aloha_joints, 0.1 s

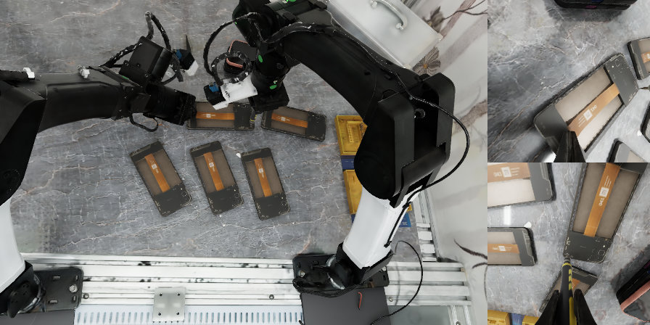R joints 25 115 97 -73 1 -76, 341 -139 99, -3 -3 -100, 98 20 -3, 14. L joints -31 117 68 -8 25 -13, 365 0 22, 20 -61 -77, -51 -73 45, 0. Camera -8 10 707, 34 -17 -93, -6 -99 15
[-0.544, 2.035, 1.186, -0.136, 0.428, -0.223, 0.00, 0.442, 2.012, 1.694, -1.271, 0.011, -1.324, 0.15]

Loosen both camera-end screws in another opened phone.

[-0.549, 2.048, 1.177, -0.164, 0.400, -0.229, 0.00, 0.426, 2.027, 1.820, -1.372, 0.003, -1.328, 0.00]
